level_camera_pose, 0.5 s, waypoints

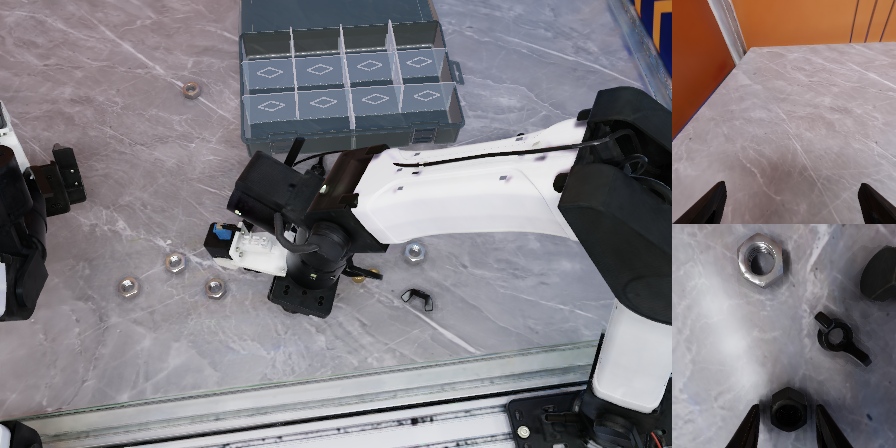R -46 688 292, -26 96 6, 22 0 98, 40. L -389 628 437, -37 37 85, 93 13 35, 95. Camera 706, 0 87 49, 100 0 0
R488672323474596506522500598040 L403657359463537585593513535095

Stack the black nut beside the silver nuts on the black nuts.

R488672323473596507523499597040
